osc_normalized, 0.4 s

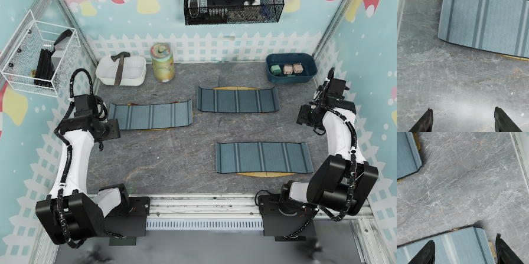R 285 -403 151, 40 -14 -91, -33 -94 0, 59. L 245 352 154, 42 9 -90, 19 -98 0, 59. Camera -169 4 902, 48 1 -88, -1 -100 -2

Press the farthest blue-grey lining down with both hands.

[0.000, 0.000, 0.000, 0.000, 0.000, 0.000, -0.25, 0.000, 0.000, 0.000, 0.000, 0.000, 0.000, -0.24]
